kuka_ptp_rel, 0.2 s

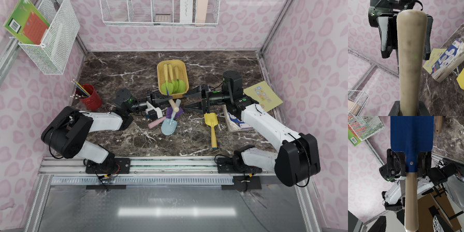R joints 22 64 39 0 -66 96, 205 -57 249, 0 98 -17, -49 -15 -86, 52. L joints -32 82 24 63 50 56, 229 11 217, 15 -99 6, -50 -12 -86, 16. Camera -185 -8 877, 46 0 -89, 0 -100 -1

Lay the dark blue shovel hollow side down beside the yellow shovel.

R: PTP_REL {A1 1.29, A2 0.49, A3 -0.45, A4 2.16, A5 1.14, A6 1.37}
L: PTP_REL {A1 0.14, A2 0.29, A3 0.15, A4 0.17, A5 0.44, A6 -0.02}
L: GRIP(0.0)
